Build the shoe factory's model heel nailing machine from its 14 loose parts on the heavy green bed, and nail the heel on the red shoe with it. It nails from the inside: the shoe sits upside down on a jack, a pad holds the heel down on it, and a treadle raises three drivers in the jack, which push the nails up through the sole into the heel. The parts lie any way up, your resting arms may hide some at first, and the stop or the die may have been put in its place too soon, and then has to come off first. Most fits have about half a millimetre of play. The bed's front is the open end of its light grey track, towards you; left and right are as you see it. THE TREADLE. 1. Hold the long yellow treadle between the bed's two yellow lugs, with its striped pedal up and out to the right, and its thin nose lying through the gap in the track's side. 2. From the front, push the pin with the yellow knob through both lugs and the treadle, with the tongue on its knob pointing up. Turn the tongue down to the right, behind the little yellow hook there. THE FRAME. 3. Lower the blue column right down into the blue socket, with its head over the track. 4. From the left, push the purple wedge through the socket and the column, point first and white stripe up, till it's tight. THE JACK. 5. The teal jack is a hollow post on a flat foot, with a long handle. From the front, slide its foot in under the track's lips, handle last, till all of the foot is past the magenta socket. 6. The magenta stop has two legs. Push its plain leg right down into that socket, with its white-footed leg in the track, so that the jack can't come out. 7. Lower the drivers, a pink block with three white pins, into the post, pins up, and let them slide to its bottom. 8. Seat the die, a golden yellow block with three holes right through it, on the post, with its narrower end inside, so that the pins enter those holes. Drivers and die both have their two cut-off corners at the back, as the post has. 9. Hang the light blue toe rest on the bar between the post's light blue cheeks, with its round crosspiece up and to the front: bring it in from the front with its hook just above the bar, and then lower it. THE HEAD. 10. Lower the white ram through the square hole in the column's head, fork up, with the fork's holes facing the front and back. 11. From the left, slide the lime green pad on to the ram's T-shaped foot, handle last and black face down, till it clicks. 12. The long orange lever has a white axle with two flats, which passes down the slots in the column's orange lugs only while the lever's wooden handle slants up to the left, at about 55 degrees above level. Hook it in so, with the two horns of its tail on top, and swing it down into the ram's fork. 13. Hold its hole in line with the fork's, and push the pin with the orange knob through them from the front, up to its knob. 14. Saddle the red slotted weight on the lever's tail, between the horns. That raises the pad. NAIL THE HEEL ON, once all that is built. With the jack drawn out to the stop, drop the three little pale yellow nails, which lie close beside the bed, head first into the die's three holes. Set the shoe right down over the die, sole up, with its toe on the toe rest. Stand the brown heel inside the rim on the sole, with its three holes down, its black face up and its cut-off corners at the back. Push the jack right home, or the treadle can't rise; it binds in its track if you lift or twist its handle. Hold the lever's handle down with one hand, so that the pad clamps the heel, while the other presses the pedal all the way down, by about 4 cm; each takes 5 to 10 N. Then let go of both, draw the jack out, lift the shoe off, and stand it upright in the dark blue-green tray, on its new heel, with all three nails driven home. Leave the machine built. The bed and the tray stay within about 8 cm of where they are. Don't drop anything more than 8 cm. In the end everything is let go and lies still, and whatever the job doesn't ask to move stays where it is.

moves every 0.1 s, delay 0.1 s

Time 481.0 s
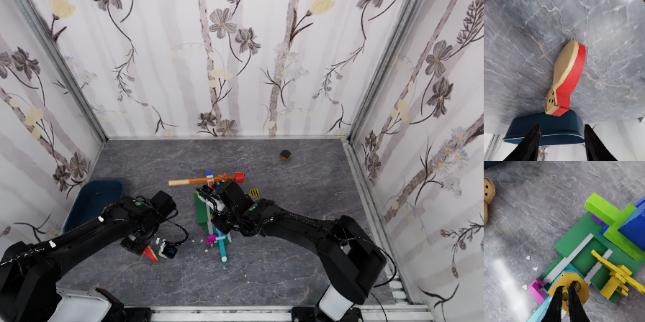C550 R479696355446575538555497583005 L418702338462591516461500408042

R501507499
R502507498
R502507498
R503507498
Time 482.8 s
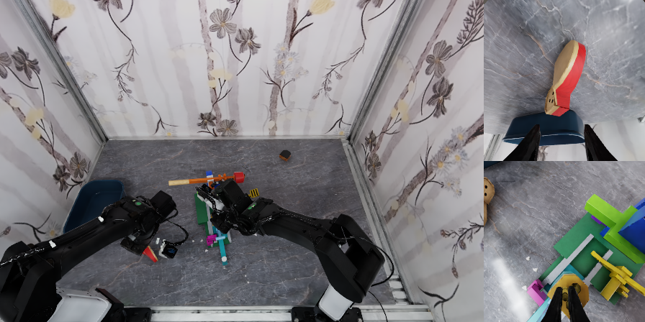C550 R478696355447576538555497583005 L418702338462591516461500408042

R500494499
R499494500
R498494500
R498494501
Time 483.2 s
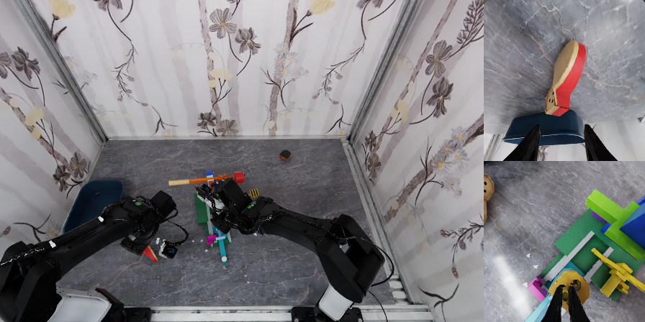C550 R479696355448578536555498584005 L418702338462591516461500408042

R498494501
R498494501
R498495502
R498495502
R498495501
R498495501
R498495502
R498495501
R498495501
R498495501
R498495502
R498495501
R498496501
R498496501
R498498501
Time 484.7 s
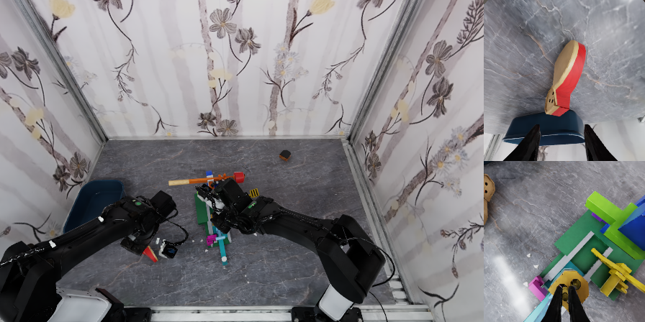C550 R479696355448577536555497584005 L418702338462591516461500408042

R498498501
R498499501
R498499501
R497500501
R497501501
R498502500
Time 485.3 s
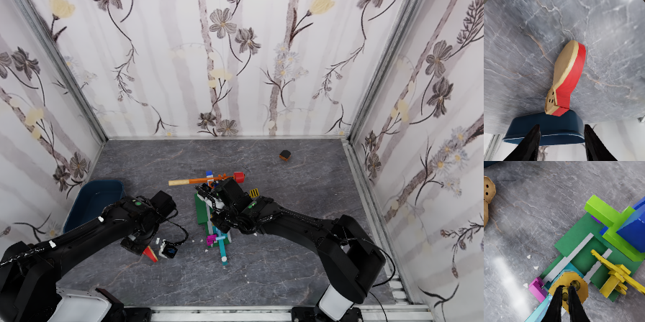C550 R479695355447577537555497584005 L418702338462591516461500408042

R498503500
R499504499
R499505499
R499506499
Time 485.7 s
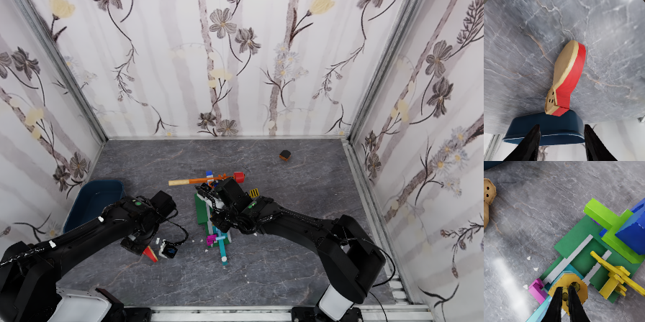C550 R478695355447576538555497584005 L418702338462591516461500408042

R500507499
R500508498
R500509498
R501510498
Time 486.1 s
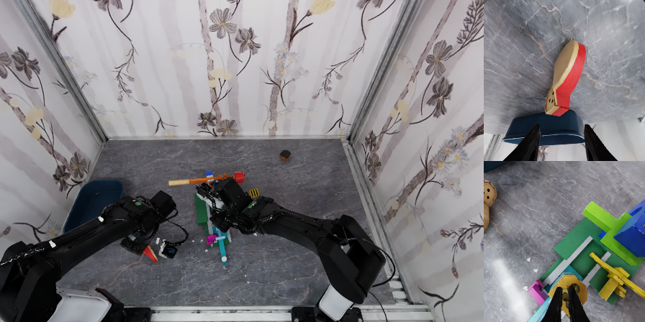C550 R478694356446575538555497584005 L418702338462591516461500408042

R501512498
R501513497
R501515497
R502517497
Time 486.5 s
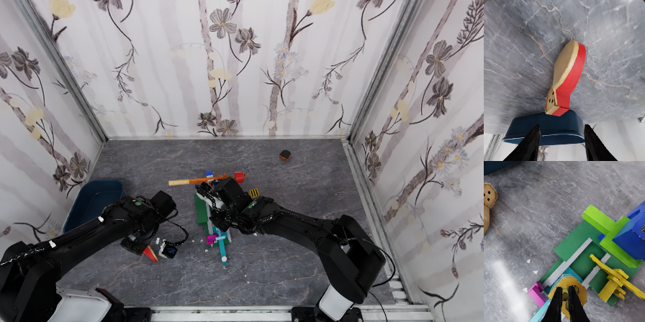C550 R477694356446575539555497584005 L418702338462591516461500408042

R502517496
R503518496498500498496
R504519495497500497496
R504519495497500497496
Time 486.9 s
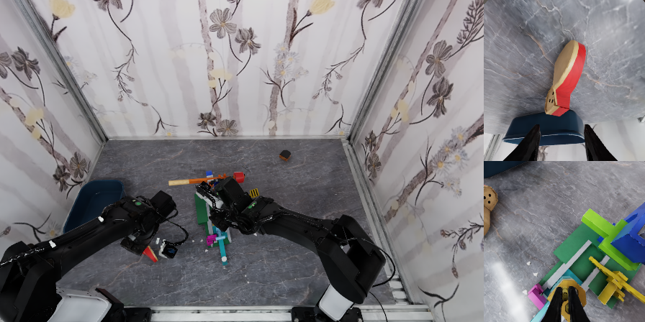C550 R477694356445574539555496584005 L418702338462591516461500408042

R503516496497500497496
R503515496497500497496
R502512497498500498496
R501508497
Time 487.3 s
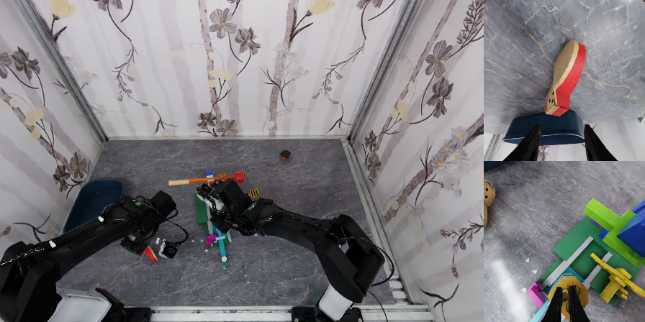C550 R478696356446575538555497584005 L418702338462591516461500408042

R501507497
R502507497
R502507497
R503507497498500498496
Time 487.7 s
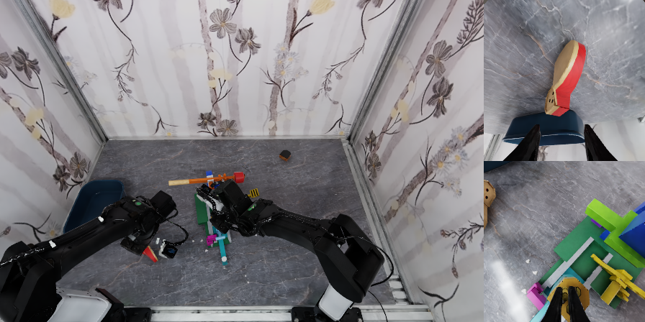C550 R477696356445574539555497584005 L418702338462591516461500408042

R503506498498500498496
R503506498498500498496
R503506498498500498496
R503506498498500498496
R503506498
R503506498
R501501499499500499496
R500497501500500500496
R502496498499500499496
R503495496498500498496
R504494495498500497496
R504494495498500497496
R503494496498500498496
R503494497
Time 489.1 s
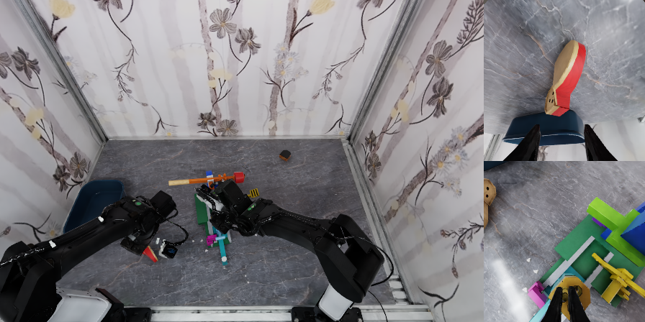C550 R477696355446575538554497584005 L418702338462591516461500408042

R503494497
R503494497
R503494497
R502494498
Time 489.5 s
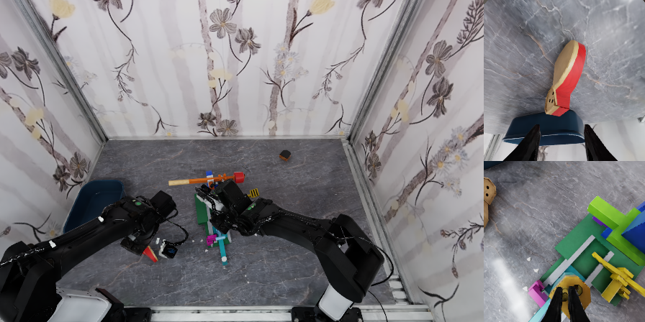C550 R478696355446576537554497584005 L418702338462591516461500408042

R502494499
R501494499
R499492503
R498491504503501502496
